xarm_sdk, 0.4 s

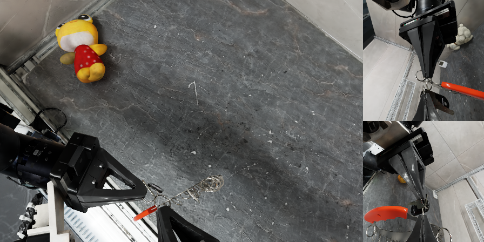R 117 -5 365, 24 94 -23, 69 0 72, 1. L 112 50 361, 48 -87 1, -32 -19 -93, 2. Camera 145 -2 750, 19 18 -97, 70 -71 0
right.set_servo_cartesian([117.1, -4.7, 365.2, 107.6, -40.7, 154.3])
right.set_gripper_position(10)
left.set_servo_cartesian([112.0, 49.7, 361.1, -89.5, -21.7, -151.2])
left.set_gripper_position(21)

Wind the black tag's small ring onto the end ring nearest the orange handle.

right.set_servo_cartesian([116.0, -4.8, 363.5, 108.6, -40.9, 153.9])
right.set_gripper_position(0)
left.set_servo_cartesian([114.2, 50.8, 364.5, -89.0, -22.0, -150.5])
left.set_gripper_position(0)
